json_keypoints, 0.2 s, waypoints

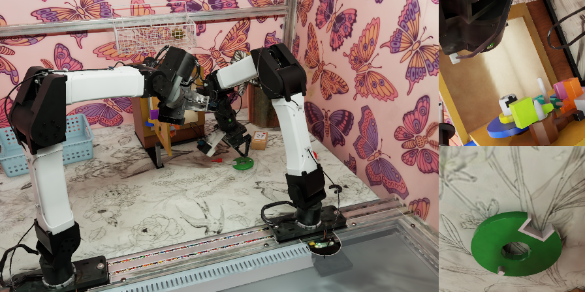R 330 -229 70, 2 -33 -94, 98 19 -5, 84. L 307 -44 265, 80 -27 -53, -44 33 -83, 82. Camera -685 148 715, 82 -26 -51, -30 -95 0
{"right": {"points": [328.0, -189.6, 182.9, 279.1, -239.0, 72.1, 381.1, -219.2, 67.1]}, "left": {"points": [210.6, -11.0, 329.0, 284.5, -26.5, 222.7, 329.4, -60.5, 307.8]}}

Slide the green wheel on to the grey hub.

{"right": {"points": [329.3, -197.0, 163.1, 279.9, -246.5, 52.2, 383.3, -226.4, 47.3]}, "left": {"points": [210.5, -10.9, 329.0, 284.7, -26.6, 223.0, 329.3, -60.3, 307.9]}}
